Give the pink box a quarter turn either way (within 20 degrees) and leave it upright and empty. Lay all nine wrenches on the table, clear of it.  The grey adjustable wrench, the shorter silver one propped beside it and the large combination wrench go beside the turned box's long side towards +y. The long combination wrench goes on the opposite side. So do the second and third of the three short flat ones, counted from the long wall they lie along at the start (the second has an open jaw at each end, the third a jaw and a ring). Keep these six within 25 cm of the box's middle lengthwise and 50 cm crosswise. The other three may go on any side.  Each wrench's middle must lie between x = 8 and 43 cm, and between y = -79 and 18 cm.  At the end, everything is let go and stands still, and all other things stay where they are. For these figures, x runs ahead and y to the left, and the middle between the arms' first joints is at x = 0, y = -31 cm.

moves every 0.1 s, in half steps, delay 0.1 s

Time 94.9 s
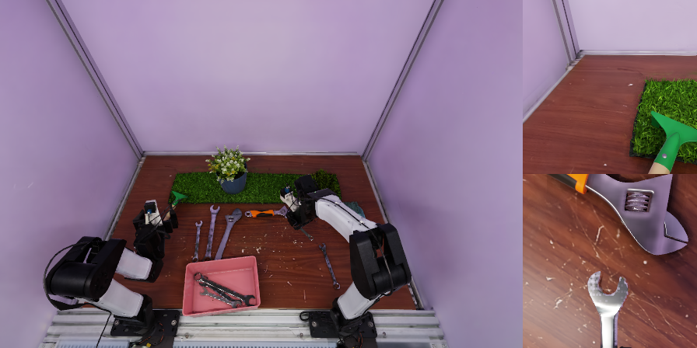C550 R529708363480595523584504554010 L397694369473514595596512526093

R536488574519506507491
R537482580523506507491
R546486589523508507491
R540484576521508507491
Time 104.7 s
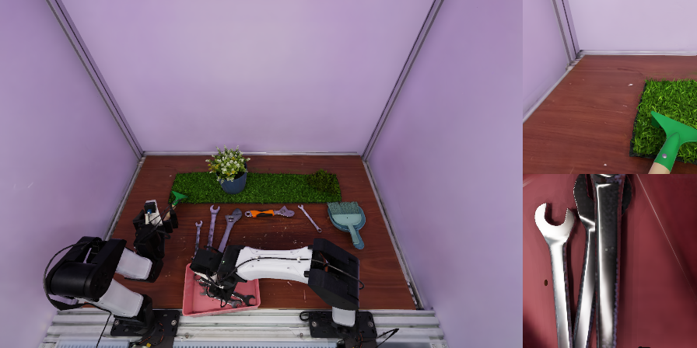C550 R465710305480598507538501593028 L397694369473514595596512526093

R496496499
hold
hold
hold
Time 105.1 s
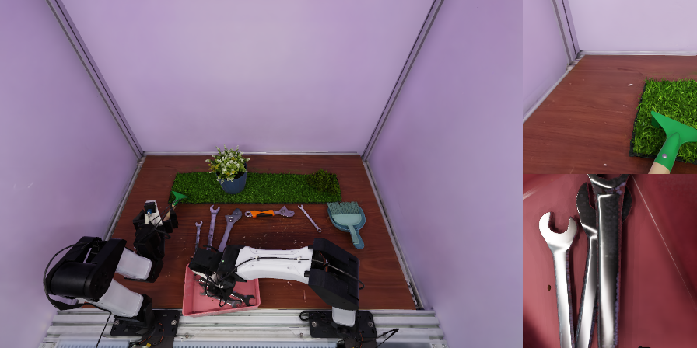C550 R464709305479597508538501593028 L397694369473514595596512526093

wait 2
R500518498499500496500
R500532498497500492500
R498540498497500490500
R496534497497500492500
R494522499499500494500
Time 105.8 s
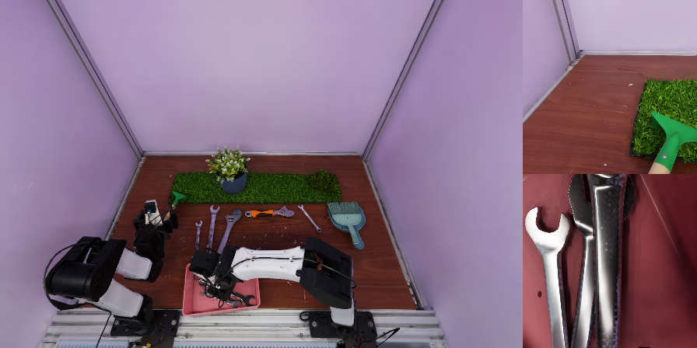C550 R464715305485599506538500593028 L397694369473514595596512526093

R492516499
R494516499501500496500
R498514498
R498514498
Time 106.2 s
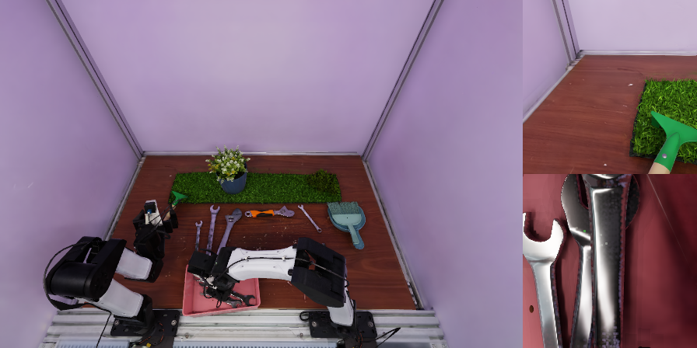C550 R463717305486599506538500592028 L397694369473514595596512526093

R498514498499498496500
R498516500
R498514500
R500508498
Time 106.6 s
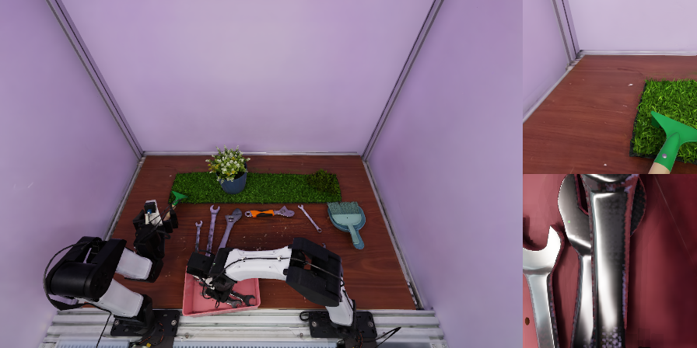C550 R463719305488599505538500592028 L397694369473514595596512526093

hold
hold
hold
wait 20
R502502500500500498472
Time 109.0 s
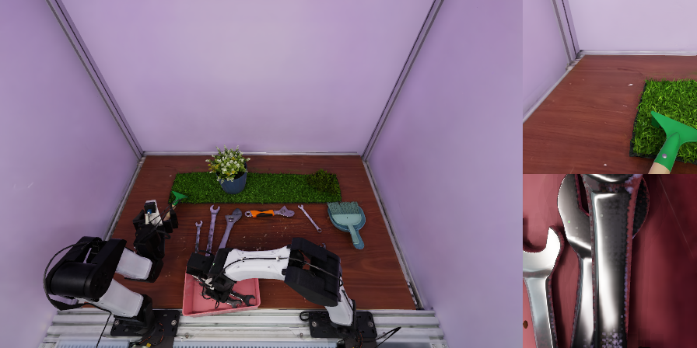C550 R463719305488599505538500593028 L397694369473514595596512526093

R502502500500500498472
R504502503502502498485
R503502505502502498485
R504502503502502498485
R504502503
R504502503
R504502503
R504502503
R504502503
R504502503
R504502503
R504502503
R502478500
R502454500
R502416500
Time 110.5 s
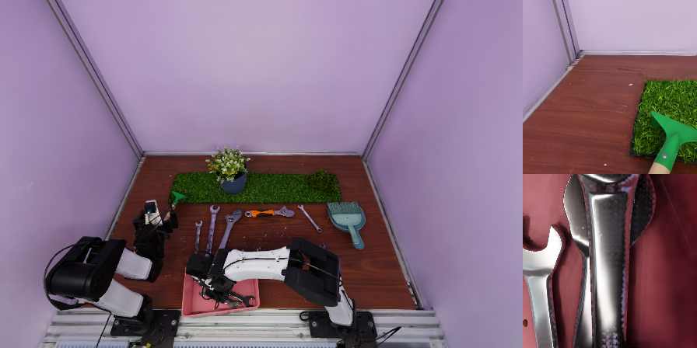C550 R463719304489599504537500593016 L397694369473514595596512526093

R498380502
R511352508501506504490
R531338510501512504490
R564364517501524504490
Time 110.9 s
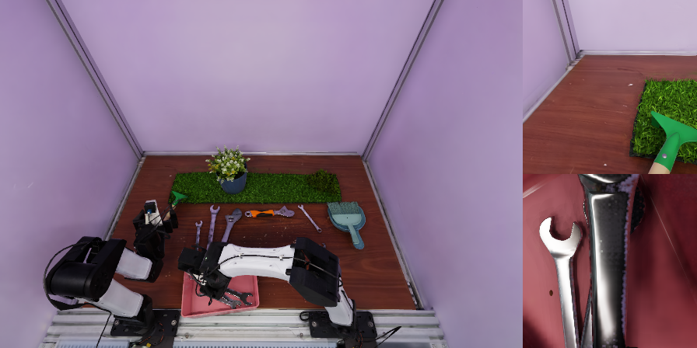C550 R461706304490599504537500593016 L397694369473514595596512526093

R590392521501536504490
R595426526502538502490
R601456529502542500490
R601472531502544500490
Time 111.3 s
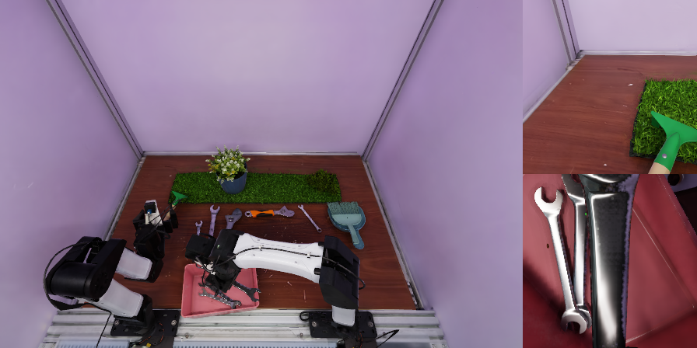C550 R472695306491599504549501587016 L397694369473514595596512526093

R589476531504542503490
R586470534507544507490
R586468536509544509490
R580470532509540507490
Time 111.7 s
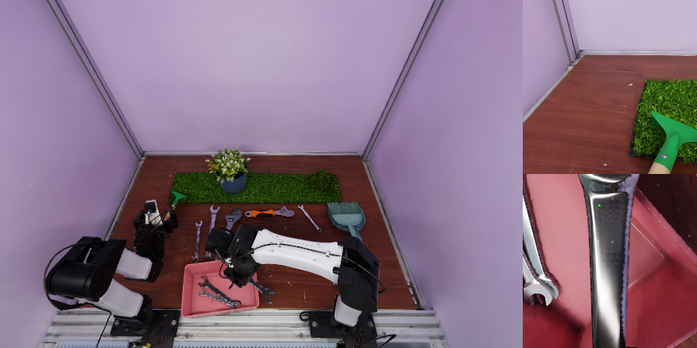C550 R485696309495600505564500576016 L397694369473514595596512526093

R582474536509542507490
R584480536509542507490
R588486535507540505490
R590490535509540505490
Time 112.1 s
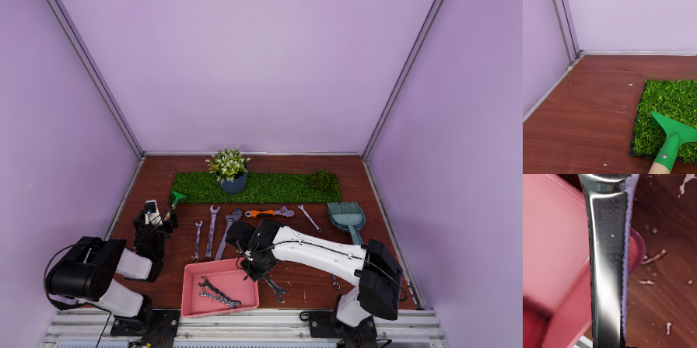C550 R497696313496600506578500563016 L397694369473514595596512526093

R588494533509536505490
R594500534509536505490
R567494526509526505490
R563498527511524506490
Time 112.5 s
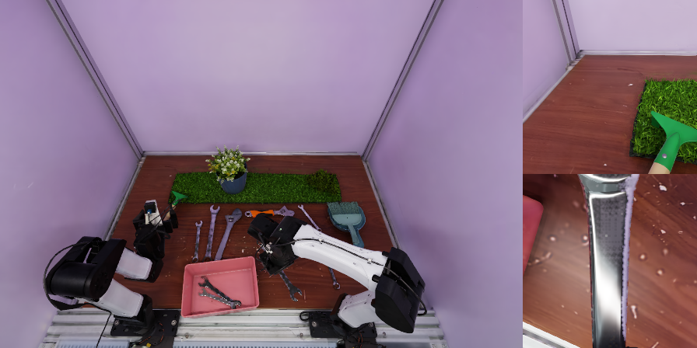C550 R511698317497600506587499549016 L397694369473514595596512526093

R567504528511522506490
R583512530509524505490
R563502525509518505490
R559502523510514503490
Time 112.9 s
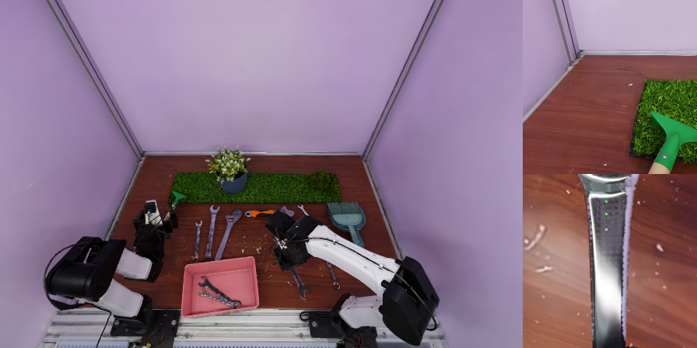C550 R521702321498600507593499537016 L397694369473514595596512526093

R561508527511514506490
R579516529512520504490
R560506521510514503490
R555506522512512504490
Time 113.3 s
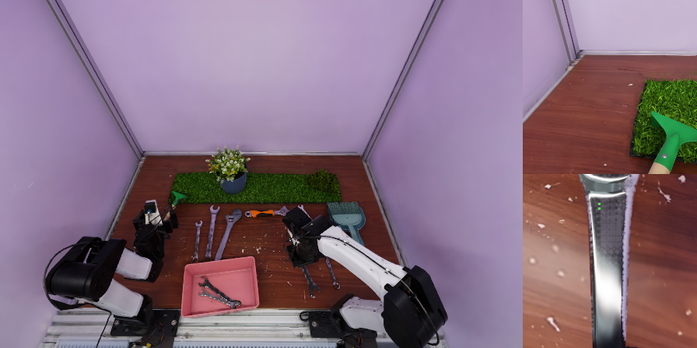C550 R531706323499600507596499527016 L397694369473514595596512526093

R561510527511512506490
R575518527512518504490
R556510520510512503490
R534516517512504504490
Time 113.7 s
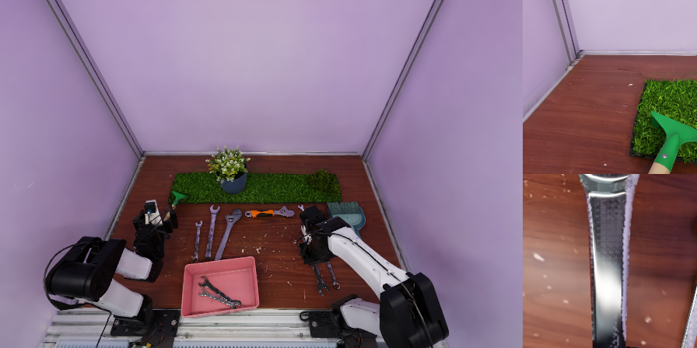C550 R541710326500600507598499519016 L397694369473514595596512526093

R522520517512502504490
R522528515510504503490
R518522515510504503490
R510520514510502503490
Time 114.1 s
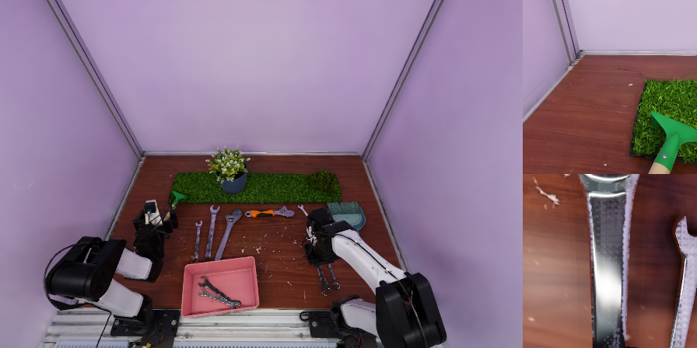C550 R544715327499600508598499518016 L397694369473514595596512526093

R505516511510502503490
R503514510510502503490
R503512508508502503490
R503510508508502503490
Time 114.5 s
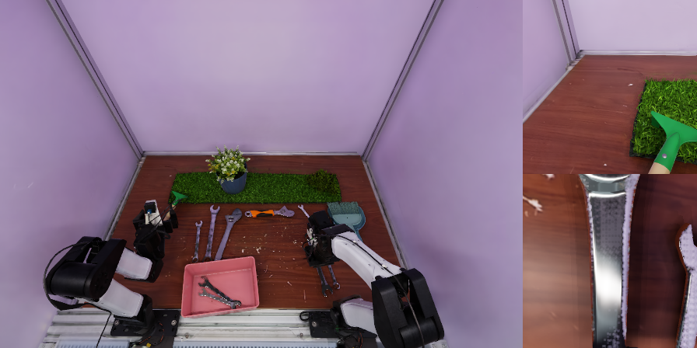C550 R544719327499600510598499518016 L397694369473514595596512526093

R503510508508502501490
R503510507508504501490
R505504507506504501490
R505498507506504501490
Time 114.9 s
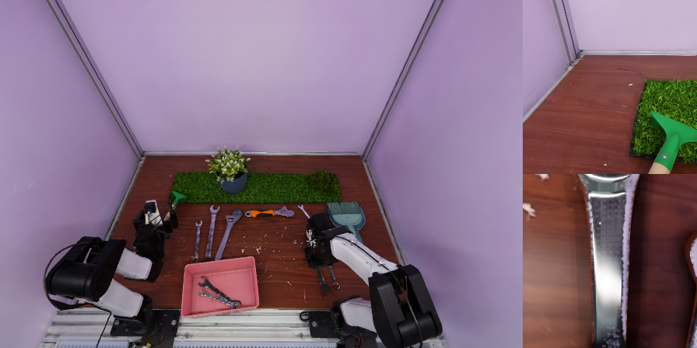C550 R544722328499600510598499519016 L397694369473514595596512526093

R505494507506504501490
R505492505506504501490
R505492505506504501490
R505492505506504501490
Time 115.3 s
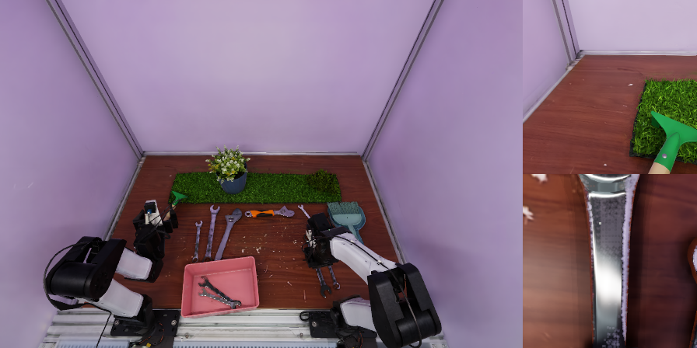C550 R544722328499599510598499518016 L397694369473514595596512526093

R505492505506504501490
R504492503506502501490
R502494502
hold
hold
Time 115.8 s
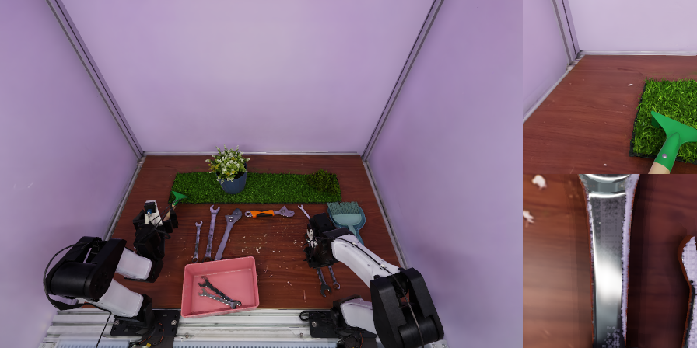C550 R545721328498599513598500518016 L397694369473514595596512526093

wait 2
R500500500500500500514
R500500500500500500505
hold
R500500498500500500495
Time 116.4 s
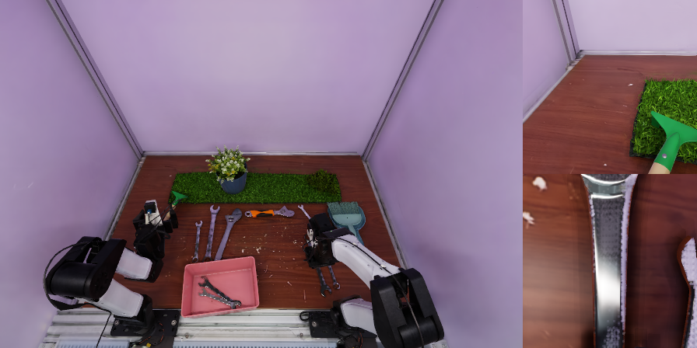C550 R545721329498599513598500518021 L397694369473514595596512526093

hold
hold
hold
R495474495498498502500
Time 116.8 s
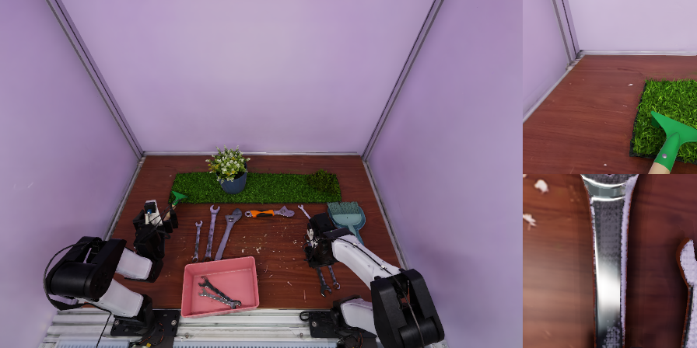C550 R544721329498599513598500518020 L397694369473514595596512526093

R491446495498496502500
R456424486501482506500
R424414477502470512500
R408430465500462514500
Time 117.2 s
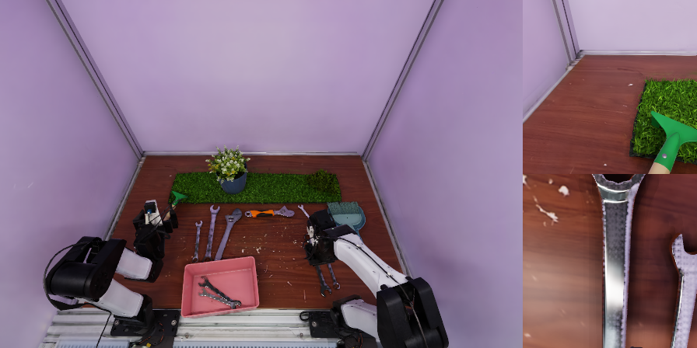C550 R540712329495598517597501525020 L397694369473514595596512526093

R413444459494466513500
R426456463494472511500
R426454467496474512500
R423452471498474514500
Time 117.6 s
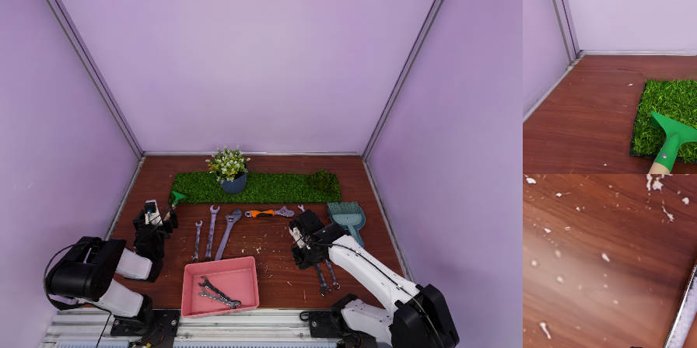C550 R528705323487598514590506543020 L397694369473514595596512526093

R423450473500474514500
R421450475500472514500
R419452472500472514500
R419456472498472514500
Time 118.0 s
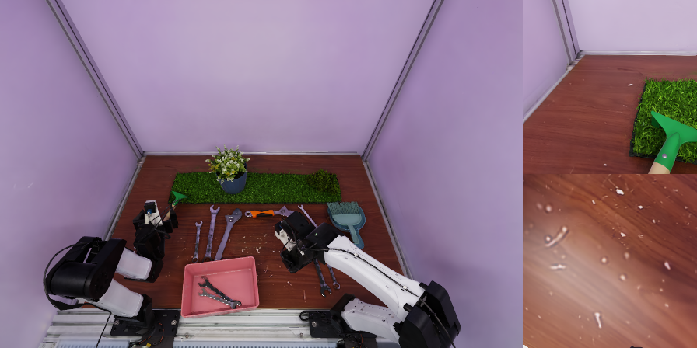C550 R516698319478597513581511557020 L397694369473514595596512526093

R417462472498472512500
R413466471498472512500
R407468471498472512500
R403472470500474514500
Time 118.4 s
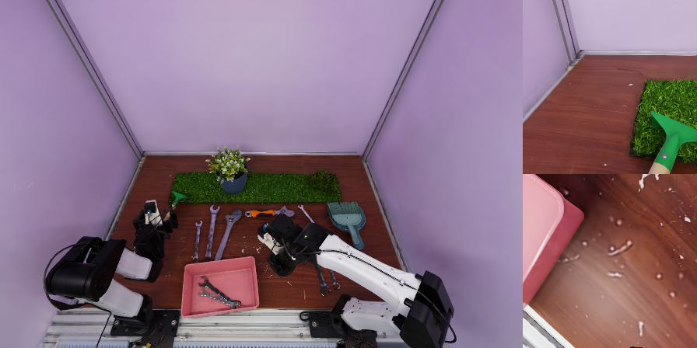C550 R504694314472596509570514570020 L397694369473514595596512526093

R399476473500474516500
R395480473502476516500
R393482475502476516500
R389484474502476516500
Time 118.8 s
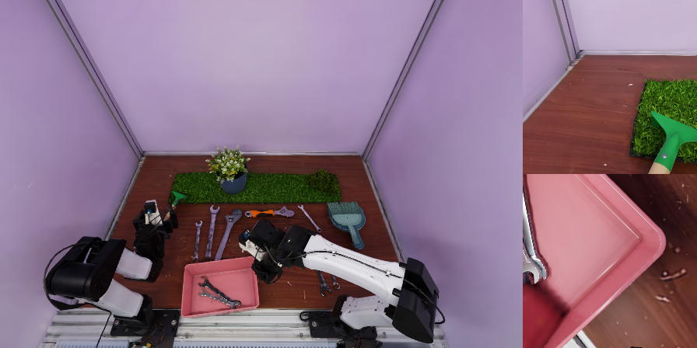C550 R491693309468595504559517579020 L397694369473514595596512526093

R389484474501476518500
R389486474501476518500
R387488472501476518500
R387490470503474519500
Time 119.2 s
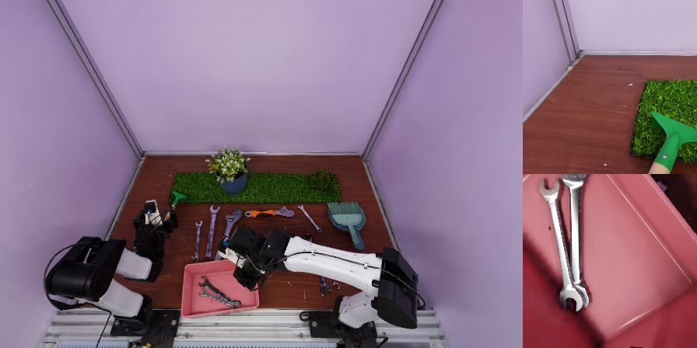C550 R478693305463593500548519585020 L397694369473514595596512526093

R395510473501476518500
R404530476502478516500
R416542480502482514500
R434530484502486512500
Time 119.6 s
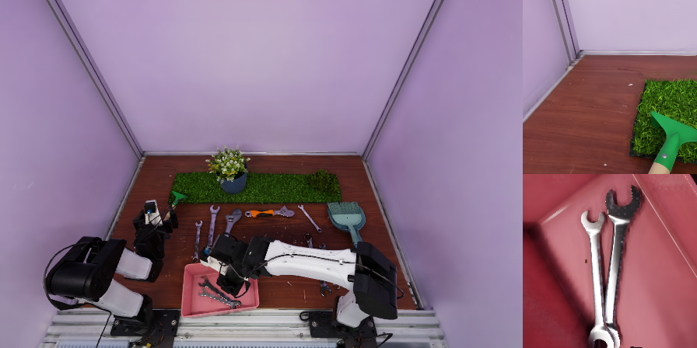C550 R466698302459591497540520589020 L397694369473514595596512526093

R451532489503490510500
R465536491501492508500
R473544490499494506500
R477544489499494504500
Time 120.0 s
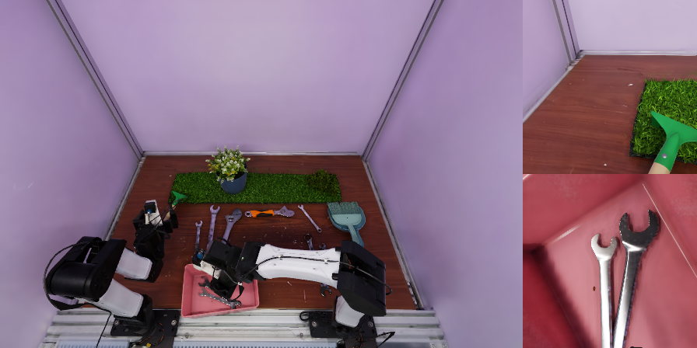C550 R462702302457590497537521590020 L397694369473514595596512526093

R477536489499494504500
R475528490499494504500
R477526491499494504500
R481528489499494504500
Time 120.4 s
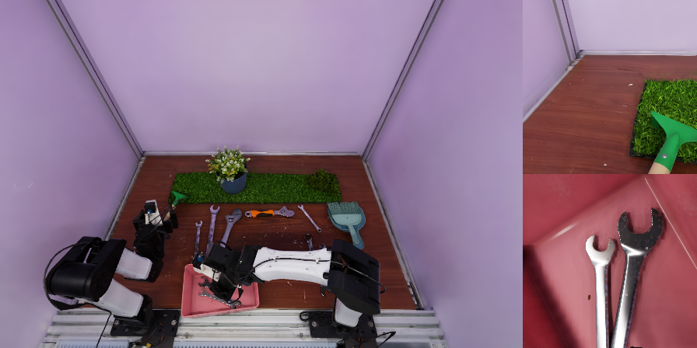C550 R460706302456590497537521591020 L397694369473514595596512526093

R484528488500494502500
R484528488500494502500
R484522488
R488516488
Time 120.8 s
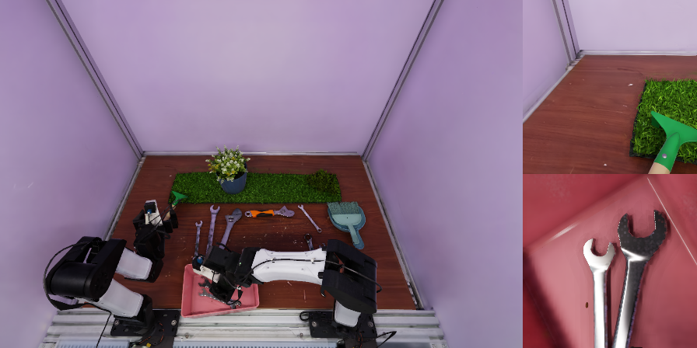C550 R460709301455590497536521591020 L397694369473514595596512526093

R487512490
R487512490
R489512490
R490512488
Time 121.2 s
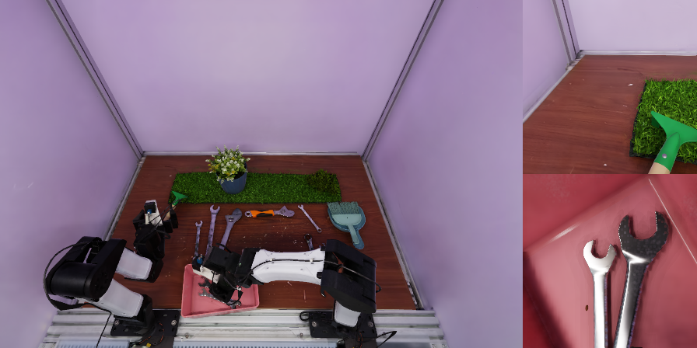C550 R459709301455589497536521591020 L397694369473514595596512526093

R491510491
R495504493
R496500497
hold
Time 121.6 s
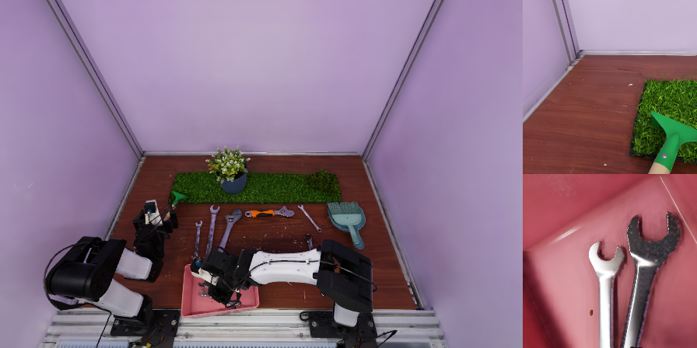C550 R458711300455589496535521591020 L397694369473514595596512526093

hold
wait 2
R488514496499498496500
R477524495497498493500
R475524494497498495500
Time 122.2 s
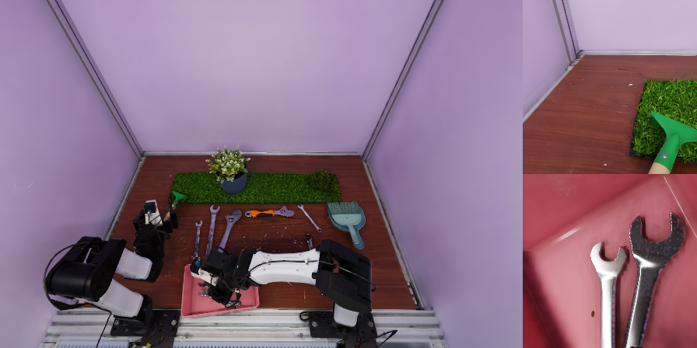C550 R458714300457590495534521592020 L397694369473514595596512526093

R474516498498498498500
R478506501500500500500
R473504502500500500500
R478502501
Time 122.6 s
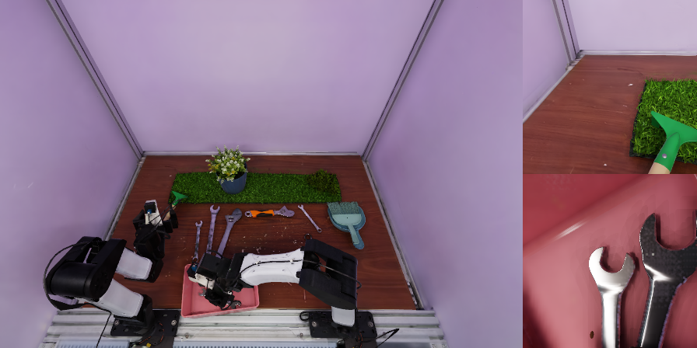C550 R456718299461592493534521592020 L397694369473514595596512526093

R481502503
R483502504500502500500
R485500504
R483502504
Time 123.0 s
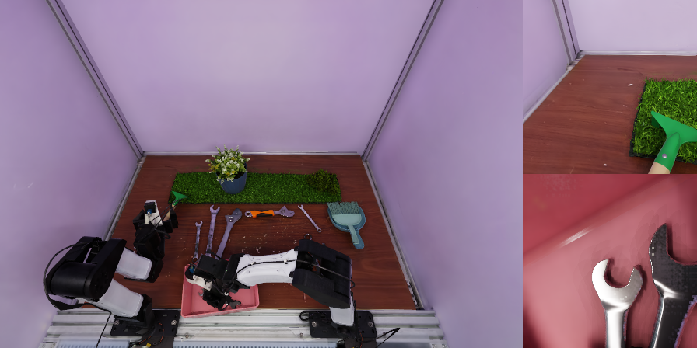C550 R454720298461592493533521592020 L397694369473514595596512526093

R485504504500502498500
R487504504
R492504503
R498504502
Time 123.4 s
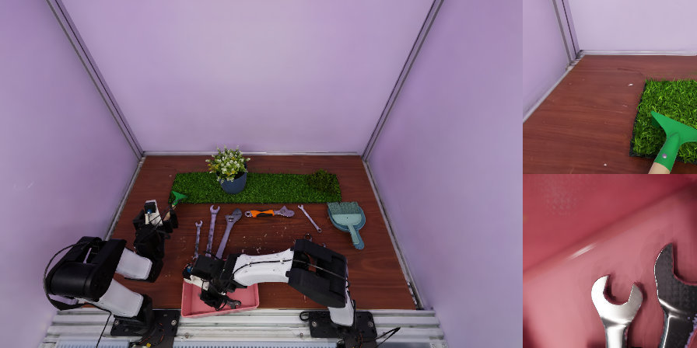C550 R452720299461592493533522592020 L397694369473514595596512526093

R500506502
R500504502
R500504502
R502504502
R502504502
R502504502
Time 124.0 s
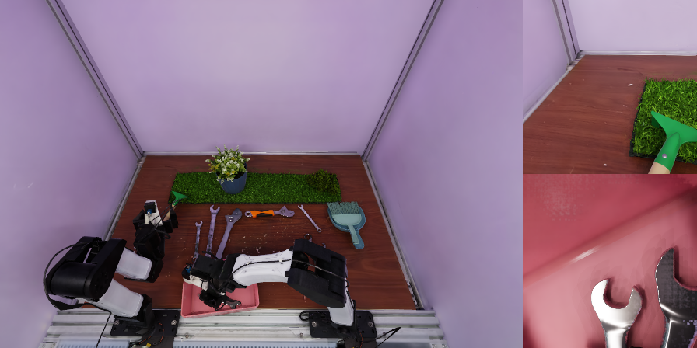C550 R452720299461592493533522592020 L397694369473514595596512526093

R504504501
R506504501
R506504501
R506504501
R504504499500500498481
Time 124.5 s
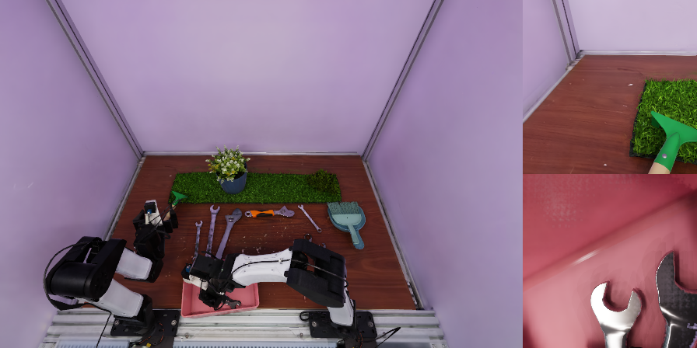C550 R452720299461592492533522592020 L397694369473514595596512526093

R504504499500500498481
R504502499500500498489
R504502499500500498489
R504502499498500498489
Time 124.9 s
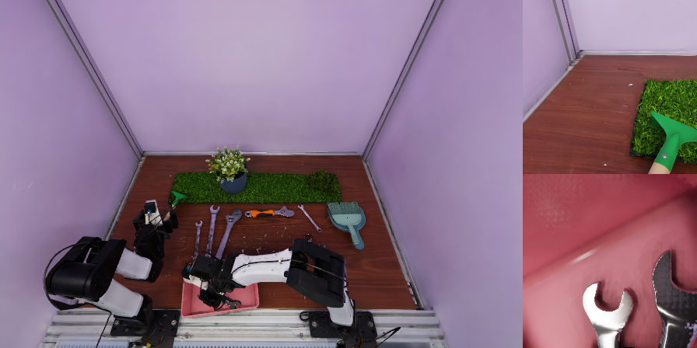C550 R452720299461592493534521592012 L397694369473514595596512526093

R504502499
R504502499
R504502499
R504502499
hold
R500478500
R498452500
R498414500502500500490
R494378501506500503490
R499346506511502506490
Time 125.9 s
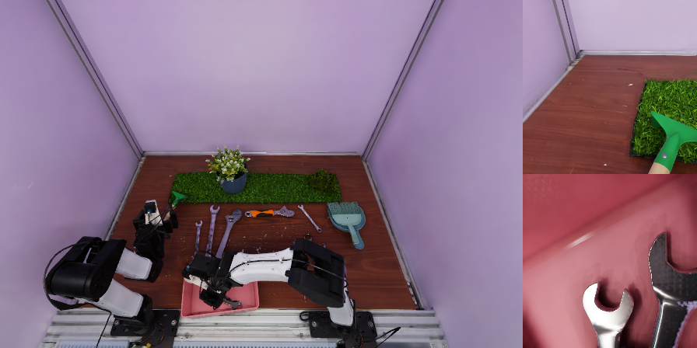C550 R454716298469595492535519591012 L397694369473514595596512526093

R510322514515508508490
R514358514513508510490
R541402522511516508490
R565442525510522503490
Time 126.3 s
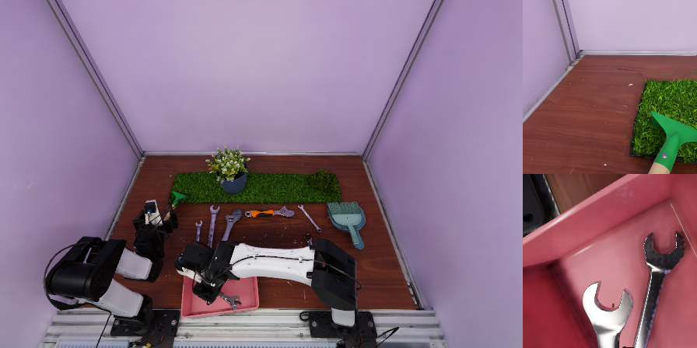C550 R455697299468595497538516591012 L397694369473514595596512526093

R582454534510528501490
R556456530509522507490
R553456538508526511490
R559466541510528512490
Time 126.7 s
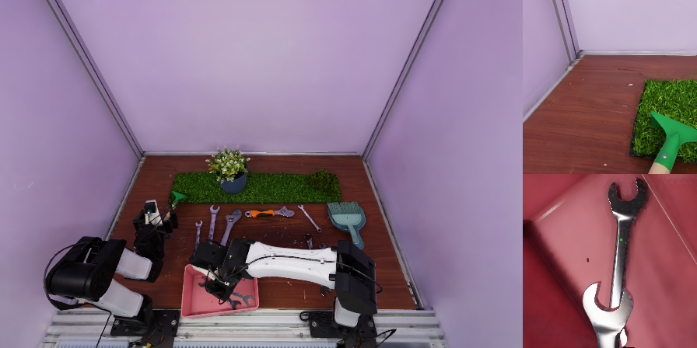C550 R467695301472596501547512587012 L397694369473514595596512526093

R575472543511532510490
R551468538510524512490
R549466537510526514490
R555472538510528514490
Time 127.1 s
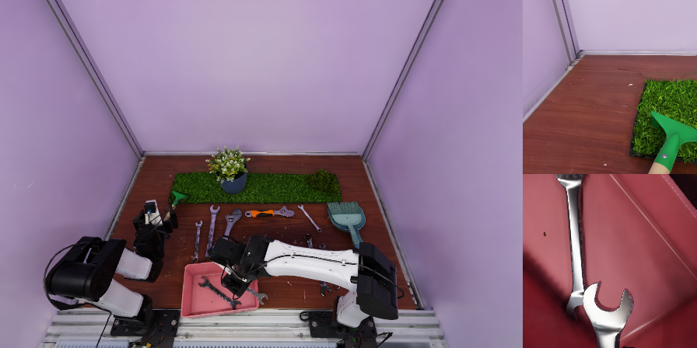C550 R478695304475597506558510581012 L397694369473514595596512526093

R575476543510532512490
R553472538512524512490
R551472538512524512490
R557476536513526510490
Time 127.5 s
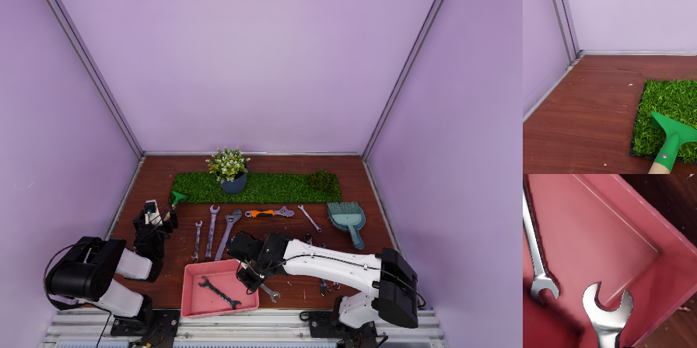C550 R488695308477597511568508573012 L397694369473514595596512526093

R577482541511532508490
R555478536511524510490
R556480534513524508490
R562488535513522508490
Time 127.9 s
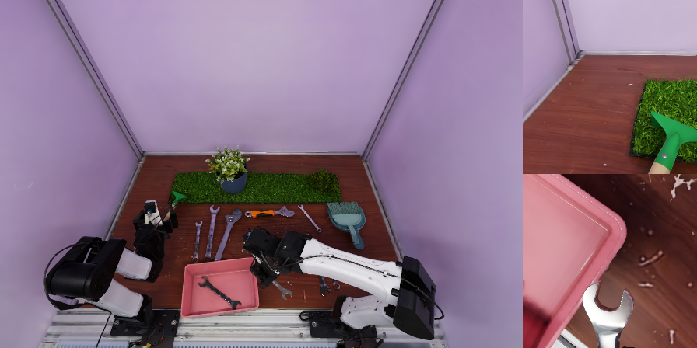C550 R499695312479597515577506564012 L397694369473514595596512526093

R579492540511526506490
R560488535511520508490
R556490534513516508490
R560498533513514506490
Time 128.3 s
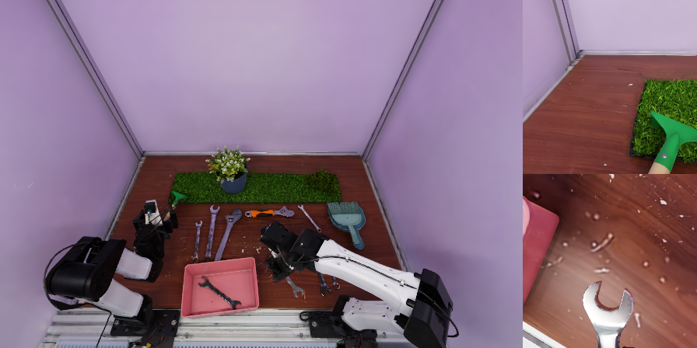C550 R510696315482597518584505553012 L397694369473514595596512526093

R576504537513518506490
R552496532513510506490
R550498531513506506490
R554502532513506506490
